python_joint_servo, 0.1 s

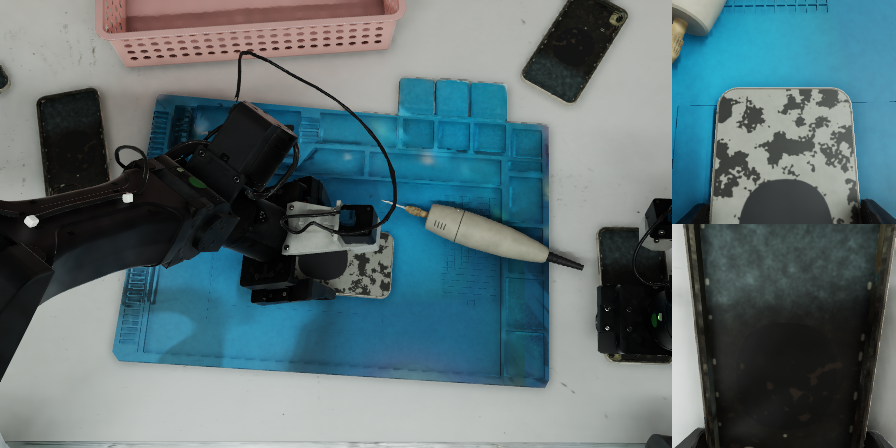R joints -8 66 24 -39 -1 -5, 175 -322 14, 18 -1 -98, -4 -100 0, 70. L joints -38 108 54 -13 31 50, 244 2 17, -5 -61 -79, -100 8 0, 70. Camera -5 -6 859, 32 0 -95, 0 -100 0
right.servo_j([-0.145, 1.148, 0.421, -0.675, -0.012, -0.085])
right.gripper.move(0.070)
left.servo_j([-0.669, 1.884, 0.941, -0.224, 0.541, 0.879])
left.gripper.move(0.070)

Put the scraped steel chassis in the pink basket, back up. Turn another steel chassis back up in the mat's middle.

right.servo_j([-0.147, 1.096, 0.522, -0.858, -0.018, -0.088])
right.gripper.move(0.030)
left.servo_j([-0.651, 1.810, 0.983, -0.322, 0.531, 0.849])
left.gripper.move(0.030)
